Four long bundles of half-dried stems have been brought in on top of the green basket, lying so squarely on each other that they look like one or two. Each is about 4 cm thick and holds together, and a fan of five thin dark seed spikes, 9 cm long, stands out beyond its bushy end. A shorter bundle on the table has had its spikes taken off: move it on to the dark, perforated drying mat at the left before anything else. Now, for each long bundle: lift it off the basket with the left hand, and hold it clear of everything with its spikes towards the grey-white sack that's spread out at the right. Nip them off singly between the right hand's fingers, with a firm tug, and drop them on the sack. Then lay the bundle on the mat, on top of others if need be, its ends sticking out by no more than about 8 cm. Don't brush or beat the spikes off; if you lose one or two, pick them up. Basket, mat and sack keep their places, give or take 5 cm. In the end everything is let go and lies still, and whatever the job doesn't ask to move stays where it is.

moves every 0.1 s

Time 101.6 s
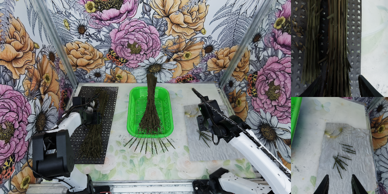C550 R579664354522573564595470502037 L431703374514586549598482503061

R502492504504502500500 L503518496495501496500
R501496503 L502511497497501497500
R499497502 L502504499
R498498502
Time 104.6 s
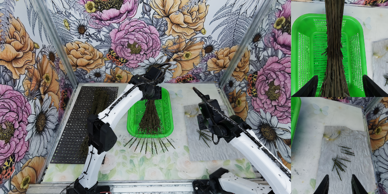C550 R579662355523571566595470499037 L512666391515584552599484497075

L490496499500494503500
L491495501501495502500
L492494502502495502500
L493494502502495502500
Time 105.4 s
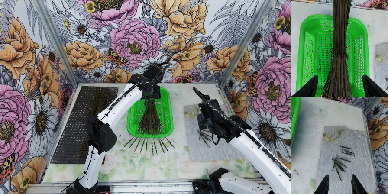C550 R579662355523571566595470499037 L509665391511584553599486502075

hold
hold
hold
hold
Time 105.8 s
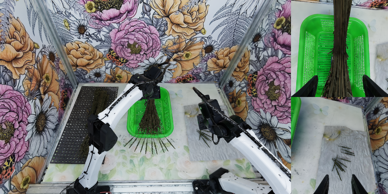C550 R579662355523571566595470499037 L509665391510584553599486503075

hold
L502511503
L504522506
L505532509500500501494
L506531511501500500494
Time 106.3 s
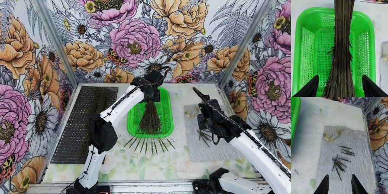C550 R579662355523571566595470499037 L509673392508586550599489503071

L507524512
L507524511502499499500
L505522509
L504520508
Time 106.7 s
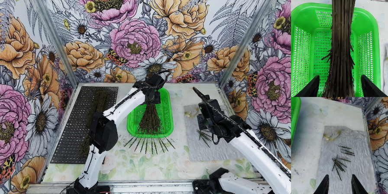C550 R579662355523571566595470499037 L511679394509586551599488503070

L503517506
L502513505
L502508504
L501506503
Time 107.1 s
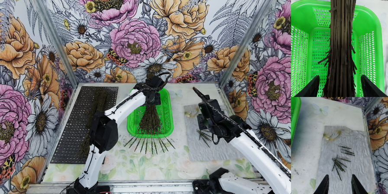C550 R579662355523571566595470499037 L512683395509585551599488503070

L500505502
L500505501
L499505501
L499505500
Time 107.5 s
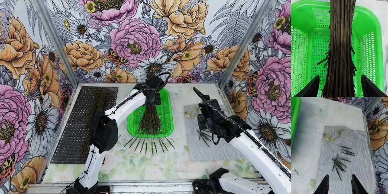C550 R579662355523571566595470499037 L512683395509585552599488503070

L499504500
hold
hold
L500497501
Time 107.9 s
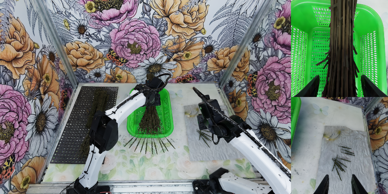C550 R579662355523571566595470499037 L512685395508585552599488504070

L500497500
L500498500
L500498500
L500498500
L500498500
L500498500
L500498500
hold
hold
L500498500
hold
hold
L500498500
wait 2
L500498500500500500460
L500498500500500500460
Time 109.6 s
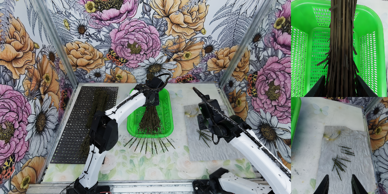C550 R579662355523571566595470500037 L512684395508585552599488504049

L499499500500500500460
L500500500500500500460
L500500500500500500460
L500500500500500500460
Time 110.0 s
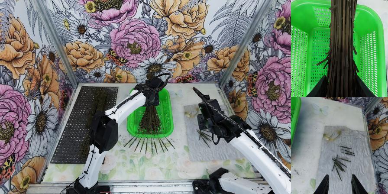C550 R579662355523571566595470500037 L512684395508585552599488504047

hold
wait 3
L499488498
L497477496
L493470495502494499490
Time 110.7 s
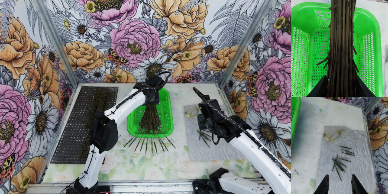C550 R579662355523571566595470500037 L511680395509585553599487504046

L488470493504489498490
L478475492505483498490
L472470493508479496490
L466465495511476493490
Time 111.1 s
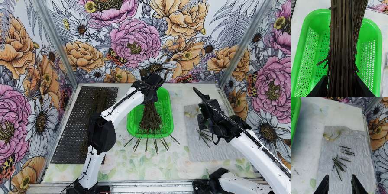C550 R579662355523571566595470500037 L507676394502583555598487516046

L465464498512475492490
L468467502513475491490
L470471506513474490490
L475477506513474490490
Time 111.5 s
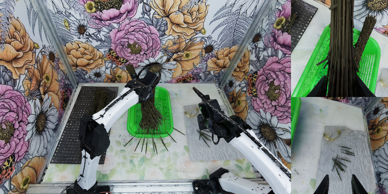C550 R579662355523571566595470500037 L497667394493577563589477539046

L479479504512474489490
R497489499499496500500 L483480503512474489490
R494478497498493500500 L486480501512474489490
R485465493496487499500 L490481499513473490490
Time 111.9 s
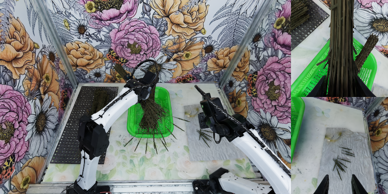C550 R578657355519571568596472502037 L492664395483573567575465557046

R477462489493482497500 L492482497513473491490
R465481481490479495500 L498486495512473492490
R459501475488477494500 L500495495510473494490
R455524471487478493500 L501505495507473496490
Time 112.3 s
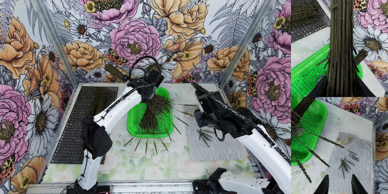C550 R565647350504574567592471525037 L493656395474566570554450567046

R455533472489481494500 L500511493506474498490
R456534475491484495500 L497511491504478500490
R459537477492487495500 L495509490503482502490
R469531485494491496500 L492506492502487503490
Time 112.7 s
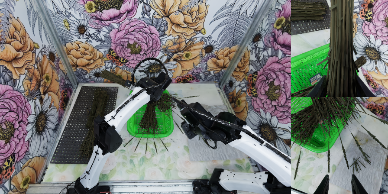C550 R549656341494579561583470547037 L495658394464564568538444574046

R477525490495494497500 L492505494501492504490
R488516497498498499500 L492506495499495505490
R493511500 L495506497499498505490
R497510501 L497506498499498505490
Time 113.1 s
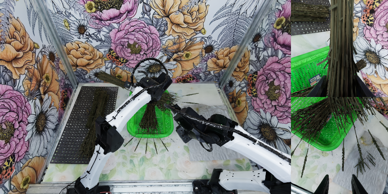C550 R545659340492581559581471551037 L493658393461564566534443575046

R498509501 L497507498499499505490
R499509501 L498507498499499505490
R499508501 L499506499499500504490
R499505501 L500504499
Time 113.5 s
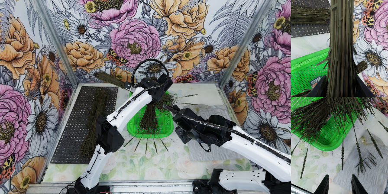C550 R545660340493581558581471551037 L493658392458562566535444575046

R499502501 L500504500
L500503500
L500502500
hold
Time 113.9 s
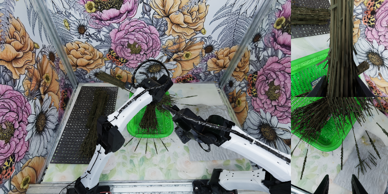C550 R544661340493581558581471551037 L492659392457562565536445576046

hold
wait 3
R503512509495500502500
R505524517491499505500
R503532522491498506500
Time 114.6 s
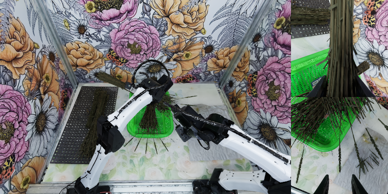C550 R547666343494584554583475549037 L492660392457562565536446576046

R496531520493496506500
R487524516497493505494
R486519515499494505494
R489513513501496504494
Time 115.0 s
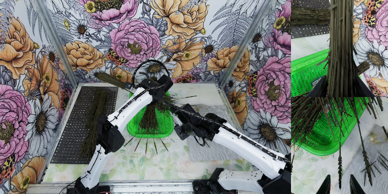C550 R546675347491587549583479552032 L492660392457562565536446576046

R491509511501497503500
R493503508502497503500
R496500506501498502500
R498499504
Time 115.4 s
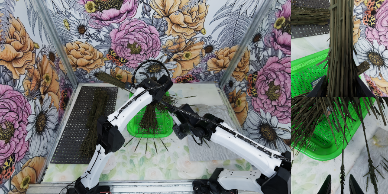C550 R544677349488586549582480554029 L492660392457562565536446576046

R499499502
R499499502
R499499502
hold
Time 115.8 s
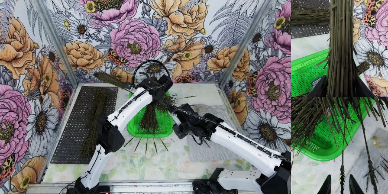C550 R544677350488586549582481554029 L492660392457562565536446576046

hold
hold
hold
hold
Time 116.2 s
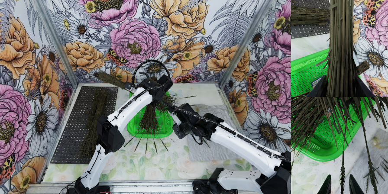C550 R544677350487586549582481555029 L493660392457562565536445576046

hold
R502502502502499501500
R503505504505499501500
R503505503504499501494
R501499502504499501494
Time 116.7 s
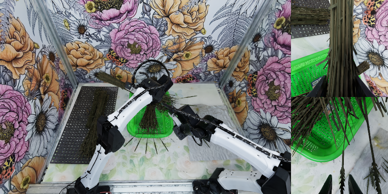C550 R545680350487586550581480555025 L493660392457562565536445576046

R500494503504500502500
R500494502503500501500
R501495501
R502496500
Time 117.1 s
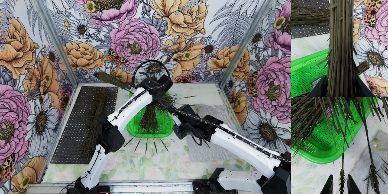C550 R544679351486585551581480555024 L493660392457562565536445576046

R502496500502500501476
R502497500501500500476
R501499500501500500492
R500500500500500500493
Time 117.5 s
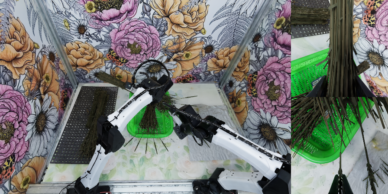C550 R545678351486584552581480555007 L493660392457562565537446576046

R500500500500500500493
R500500500500500500493
R512505486
R525510473
R539515458
R548520449497500497493 L494498502
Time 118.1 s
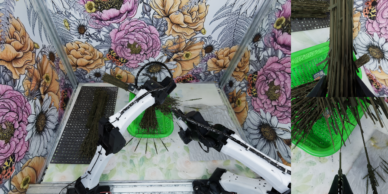C550 R550678345480579558582481554007 L499661389463566566538446575046

R559524463494501494493 L483495507502496503490
R568526478491501492493 L473492512504493505490
R566521505491501493493 L474492511503494505490
R550514522492494496493 L493494501501499503490
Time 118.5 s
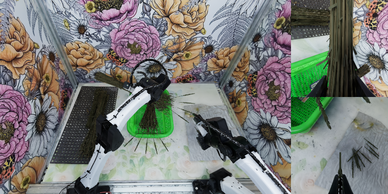C550 R575682342492581558587477543007 L490660394455562564534445577046

R538511531493488498493 L509498494500503501490
R531504539497485501493 L513499493499504499490
R522493540503485503493 L509499496499503498490
R516487539506486503493 L503499499
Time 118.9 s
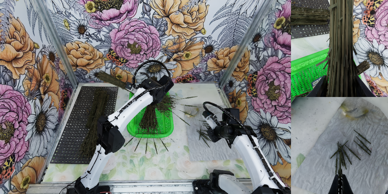C550 R590688352493587549586480547007 L493660392457562566537446575046

R505486527507488503532
R498489518505490503531
R485489506504490503523
R477486499503490502500
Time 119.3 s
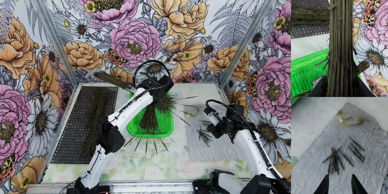C550 R591686356489585552582478553037 L493659392457562566537446575046

R460480491504487501500
R447475483504483500500
R443475479503484499500
R448478479500487499500
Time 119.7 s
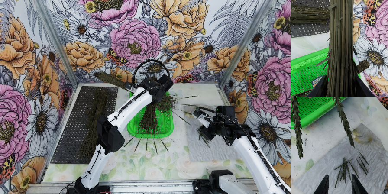C550 R573679352479581555567471568038 L493659392458563565536446576046

R456486492498493499500
R461491504497498499500
R469496515497503500495
R473497521498505501495
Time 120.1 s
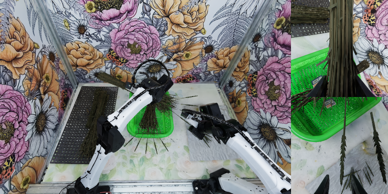C550 R560678352477583551560471575035 L493659392458563565536446576046

R478494524500506502495
R478491523501505503500
R481491520502504503500
R484492516502503503500
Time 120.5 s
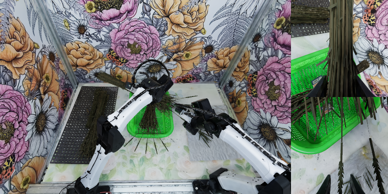C550 R555678357479583551562471573031 L493659392458563565536446576046

R489493511501502503500
R492493508501502502500
R494493506
R494494504
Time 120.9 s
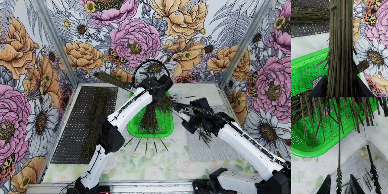C550 R554677359479583552563470572031 L493659392458563565536446576046

R494494504
R494494504
R495495503
R497498502
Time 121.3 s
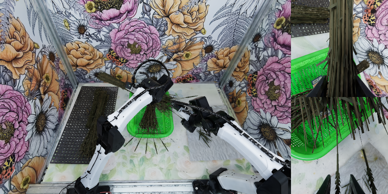C550 R553676360479582553564471571031 L493659392458563565536446576046

hold
hold
hold
hold
hold
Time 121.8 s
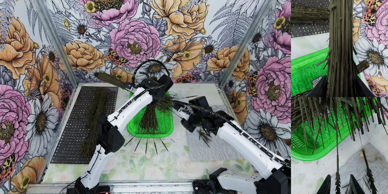C550 R553676360479582553564471571031 L493659392458563565536446576046

R500500499500499501468
R500500499500499501468
R499500499500499501488
R500500500500500500494
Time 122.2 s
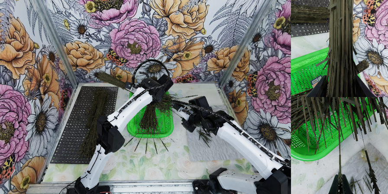C550 R552676360478582553564472571007 L493659392458563566536445575046

R501500500500500500494
R501500500500500500494
R514503488
R527506475
R542509461
R552513452 L494499502501498503490
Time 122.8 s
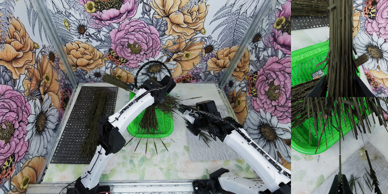C550 R558674355472578557564471571007 L500660390465566567537444575046

R561520462495500496494 L483497506502495505490
R568528472492501494494 L471497510503493508490
R561532495490499494494 L473500510501494508490
R544530511491492497494 L495502502501499503490
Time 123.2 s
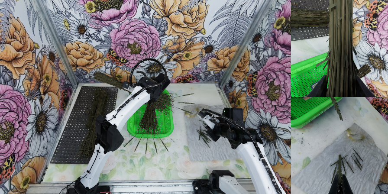C550 R580675351483578561571467562007 L489659393456563564534446577046

R529526517493489499494 L513500496
R521515520497489501494 L516502495500503498490
R510500515503491500532 L511502497
R503493511505493500532 L504501501
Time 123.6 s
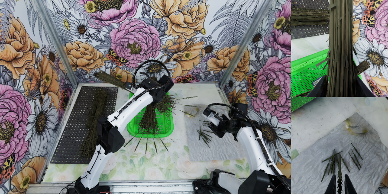C550 R590684357480583552567472569026 L493659391457562566537446575046

R492491504503491500523 L501502502
R485488501501490500500 L500502502
R472478502500485499500 L500505502
R460472500499480498500 L500505502
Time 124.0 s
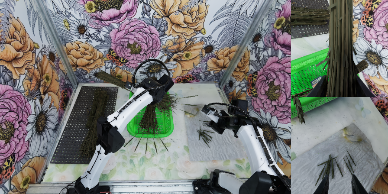C550 R588678360478580556560466572037 L493658392457561566537445575046

R454475499497480498500 L500506501
R456481497496482497500 L500509501
R460495499494489497500 L501509500
R465504502493495497500 L501509500
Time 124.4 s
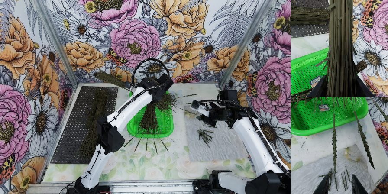C550 R569668364466579552540462583037 L493658392458562566536444575046

R471510504493500498495 L501508500
R477510508494504498495 L500505500
R482507510496505499495 L500502499
R485504511498505499500
